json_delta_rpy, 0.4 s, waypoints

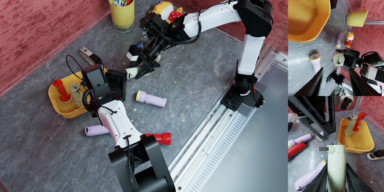R 344 -34 119, 18 81 -56, 98 -21 1, 36. L 334 37 160, 28 -78 -56, 26 -49 83, 56. Camera -27 365 862, 32 -40 -86, -77 -63 0

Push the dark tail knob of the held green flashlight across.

{"right": {"position": {"x": 0.3, "y": 0.1, "z": 0.6}, "rotation": {"roll": 0.0, "pitch": -0.1, "yaw": 0.0}, "grip": 0.00}, "left": {"position": {"x": 3.0, "y": 1.0, "z": 4.9}, "rotation": {"roll": -1.0, "pitch": -0.7, "yaw": 2.0}}}
